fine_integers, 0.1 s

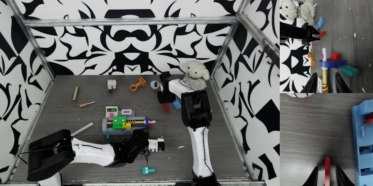R 503 -208 16, 25 1 -97, 11 -99 2, 30. L 249 -87 103, 77 -45 -45, -50 1 -87, 28. Camera -130 -47 861, 64 -1 -77, -1 -100 0
50303,-20810,1615,31083,1717,3999,2973,24871,-8658,10344,-14276,18948,-13465,2784

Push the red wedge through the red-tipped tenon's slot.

50348,-20822,1626,31071,1742,4035,2872,24861,-8663,10350,-14290,18947,-13456,2800
